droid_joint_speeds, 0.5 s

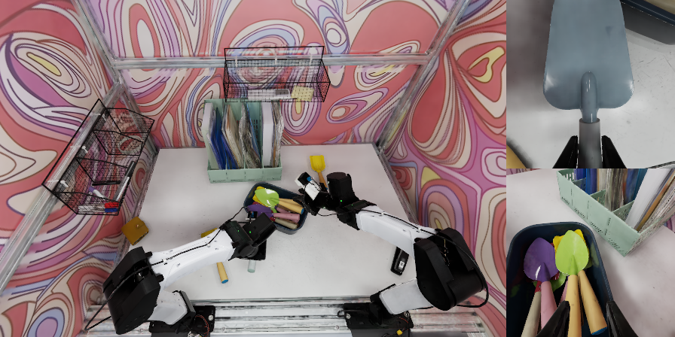R joints 21 87 48 3 -23 -22, 367 -94 133, 56 62 -55, 78 -62 9, 34. L joints -54 82 53 -45 -6 -46, 186 77 77, 24 -15 -96, -14 -98 12, 21. Camera -102 69 872, 63 1 -78, -1 -100 -2

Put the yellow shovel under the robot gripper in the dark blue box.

[-0.06, 0.19, 0.40, -0.45, 0.28, 0.15, 0.59, 0.01, 0.14, 0.47, -0.35, -0.03, -0.40, 0.96]
